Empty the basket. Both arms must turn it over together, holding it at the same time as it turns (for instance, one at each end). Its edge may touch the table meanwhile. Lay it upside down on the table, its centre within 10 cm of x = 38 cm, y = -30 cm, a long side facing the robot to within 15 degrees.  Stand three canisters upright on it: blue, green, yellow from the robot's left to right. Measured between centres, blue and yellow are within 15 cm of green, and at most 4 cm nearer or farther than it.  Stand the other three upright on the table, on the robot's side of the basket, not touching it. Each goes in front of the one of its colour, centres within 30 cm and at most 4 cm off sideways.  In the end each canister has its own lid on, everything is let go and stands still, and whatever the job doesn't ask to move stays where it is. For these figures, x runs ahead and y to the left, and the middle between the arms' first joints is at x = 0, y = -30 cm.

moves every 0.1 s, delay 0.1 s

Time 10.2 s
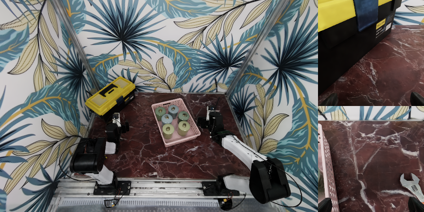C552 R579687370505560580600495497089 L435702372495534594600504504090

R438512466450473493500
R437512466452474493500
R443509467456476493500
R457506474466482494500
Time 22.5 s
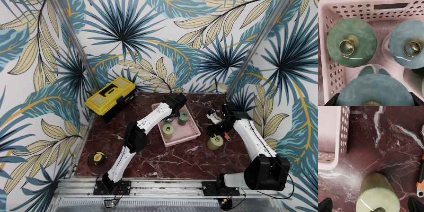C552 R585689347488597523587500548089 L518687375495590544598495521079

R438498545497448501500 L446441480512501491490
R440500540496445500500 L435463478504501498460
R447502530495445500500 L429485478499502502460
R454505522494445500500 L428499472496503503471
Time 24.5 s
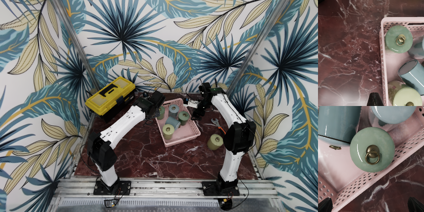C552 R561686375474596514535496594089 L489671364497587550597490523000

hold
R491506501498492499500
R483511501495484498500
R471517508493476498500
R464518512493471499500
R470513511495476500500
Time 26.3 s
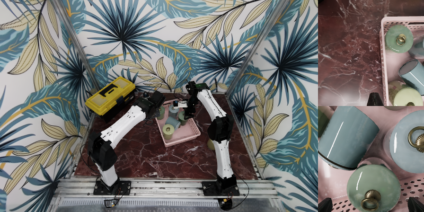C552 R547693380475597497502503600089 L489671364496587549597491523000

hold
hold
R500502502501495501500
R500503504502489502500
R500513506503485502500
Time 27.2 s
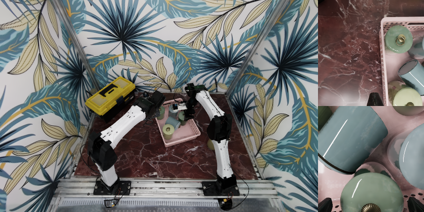C552 R546700380474596493486503599089 L489671364497587550597491523000

R502517505503500501500
R502504506504500501500
R503500504503501501500
R503496504503501501500
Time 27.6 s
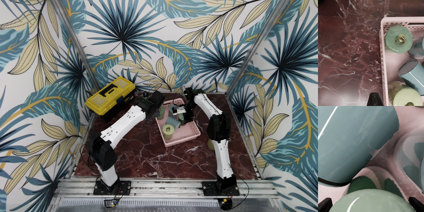C552 R546708380474596492484504599089 L489671364497587550597491523000

R503495503
R504495502
R504495501
R504495501
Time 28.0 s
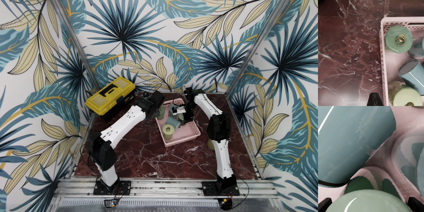C552 R546708381473596493484503599089 L489671364497587550597491523000

R502493501
R500491502
R499493501
R499497500
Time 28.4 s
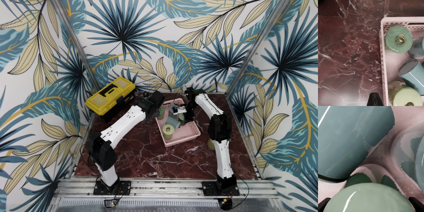C552 R547707381473596495485501599089 L489671364497587550597491523000

hold
R500502499
R500502499
R500502499
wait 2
R500501500500500500460 L507502508502510499540
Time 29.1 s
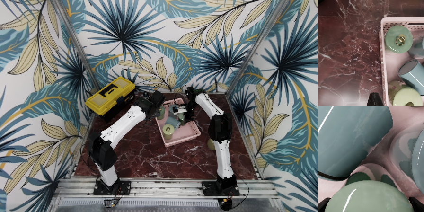C552 R547706381473596495485501599089 L489671364497587550597491523000

R500501500500500500460 L514504516504521499540
R500500500500500500460 L521511528508536499540
R499500500500500500460 L524518535510546499540
R499492498499500499460 L527522539511555499540
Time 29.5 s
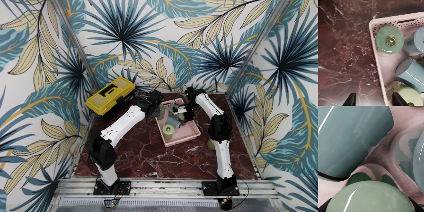C552 R547706381473596495485501599078 L492673368507586551599490503055

R498483496498500499490 L531520542513560498524
R498469497500500500490 L533524542513562498508
R498459498502500501490 L533528538513563499500
R501446498506501503490 L531523535512558498500
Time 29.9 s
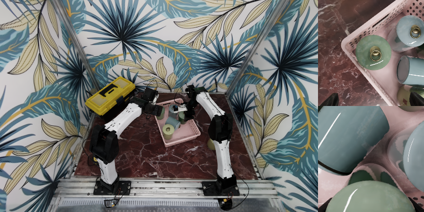C552 R547702381473596496485500599078 L496681380529583548591491460088

R504433497509502504490 L530512534513554495500
R518432493508516504490 L525501528512542494500
R530431490508529504490 L519500519509533495500
R543442484503543503490 L512499506505521496500
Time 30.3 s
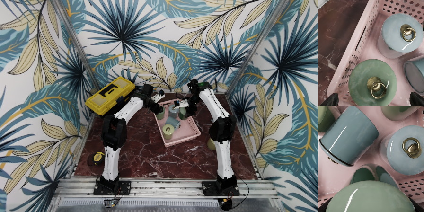C552 R549687381471596503491494599078 L503691394551580533558497419088

R548455486500552503490 L507499499502512497500
R550467489498556502490 L504499496500506497500
R552474490497557501490 L503498497500504497500
R553476491498558501490 L503498498500503497500
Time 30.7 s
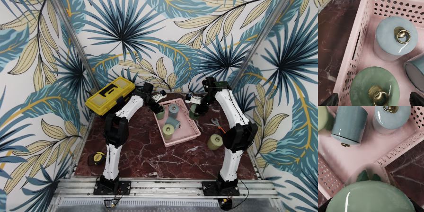C552 R563674372473595513537498593078 L505691395555578529549499413088

R554475491499559500490 L502498498500502497500
R549481495501557500490 L502498498499502497500
R543487499503556500490 L502498499499501497500
R540512501504541500490
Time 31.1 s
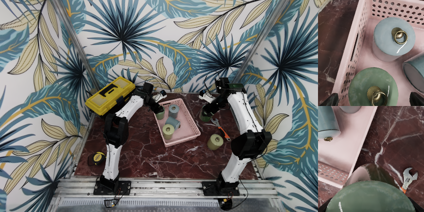C552 R579669367483597520580502560078 L505691394556578528547498412088

R539531504507528500490
R530549509508516499490
R519556516510509498490
R508547522511504497490
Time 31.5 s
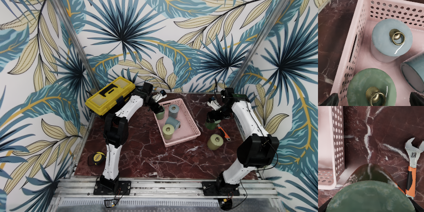C552 R589684360488598517594505534078 L505690394558577527546497411088

R504537524512502498490
R504522525513502498490
R503517523511502498490
R503512520509502498490
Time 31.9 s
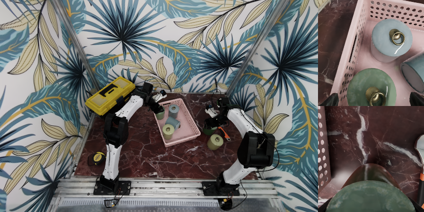C552 R590700360489598518594505533078 L505690394558577527546497411088

R503510518508502498490
R503509516507502498490
R503509515506502498490
R503507514505502498490
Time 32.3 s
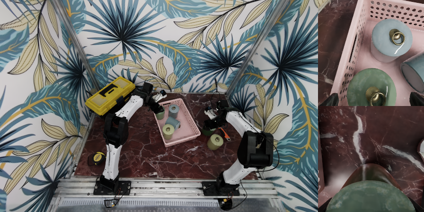C552 R590705360489597521594504533078 L505690394558577527546497411088

R503507513504502498490
R503505513504501498490
R503504512503501498490
R503503512503501498490
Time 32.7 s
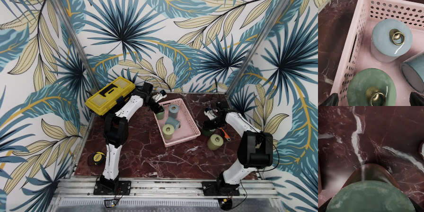C552 R590706361489597522594503533078 L505690394558577527546497411088

R503502512503501498490
R503502512503501498490
R503502511503501498490
R503501510502501498490
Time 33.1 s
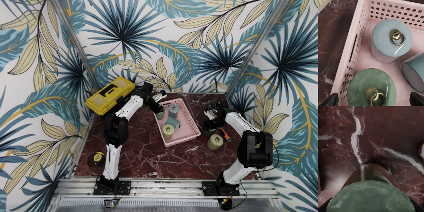C552 R590707361489597523594503533078 L505690394558577528547497412088

R502499508502501498490
R501499506
R501499504
R500499503
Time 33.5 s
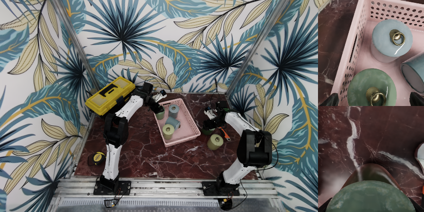C552 R591707363491597524595501532078 L505690394558577528547497412088

R499499501
hold
hold
hold
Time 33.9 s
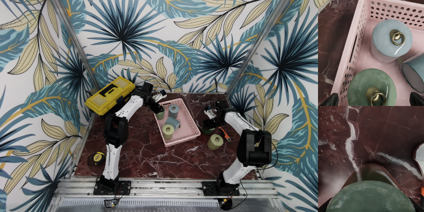C552 R591707364492597525595500532078 L505690394558577528547497412088

hold
R499499500500500501514 L498505498498503505500
R499498500500500501512 L497510495496506510500
R499491497499500501511 L499519497496508513500
R499485492497500501500 L501527496496510515500
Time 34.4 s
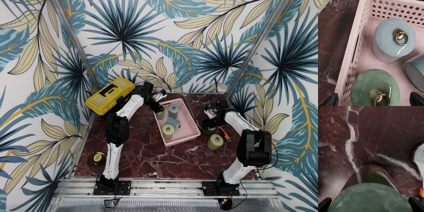C552 R591706365492596526595500532089 L505691396555579527546499411088

R499474490496500501500 L502534494496508511500
R499464488496500501500 L503536493497506507500
R499463490497500501500 L502530489497504504500
R499466490498500501500 L500529489497503504500
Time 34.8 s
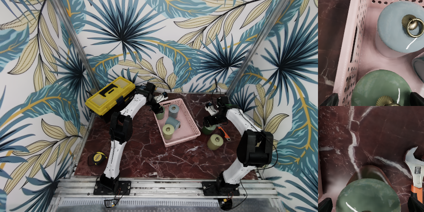C552 R591700366492596526595500532089 L505698397550583523541500409088

R499480488 L498528489496502505500
R499491486496500501500 L497528489496502506500
R499498486496500501500 L496528489495502507500
R499498488 L495528489495502507500
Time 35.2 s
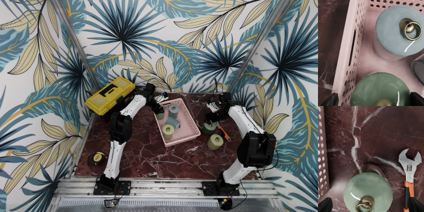C552 R591692367492596527595500532089 L506698397553581524540500408088

R499497490 L495528489495502507500
R499497490 L495528489495502507500
R499497492 L495527489495501507500
R499498494 L495527489495501508500
